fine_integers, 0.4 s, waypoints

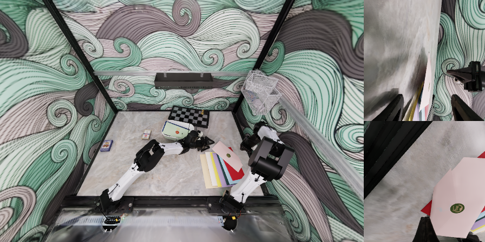R 312 -475 69, 8 12 -99, -73 68 3, 0. L 358 -272 43, 13 -94 -33, 6 -32 94, 65. Camera -59 -63 801, 65 0 -76, 0 -100 0
31179,-47540,6907,-11977,27733,1256,0,35776,-27186,4343,19014,1408,862,6527

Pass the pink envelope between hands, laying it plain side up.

26085,-46446,8374,-17493,25088,1039,0,35264,-27701,4363,18834,1288,853,6576
